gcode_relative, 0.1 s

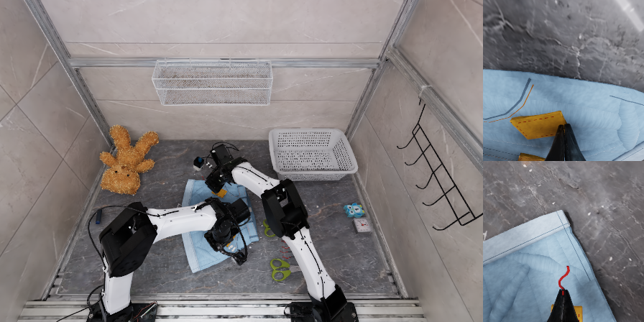R 464 75 48, 26 52 -81, 88 -47 -2, 0. L 229 13 26, 10 3 -99, -63 78 -4, 0. Camera -120 -49 883, 65 -1 -76, -1 -100 1

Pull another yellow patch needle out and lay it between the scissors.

T1 G91 G1 X0.0 Y0.0 Z0.5 A0.0 B0.0 C0.0 S0.0
T2 G91 G1 X-0.4 Y-0.4 Z0.0
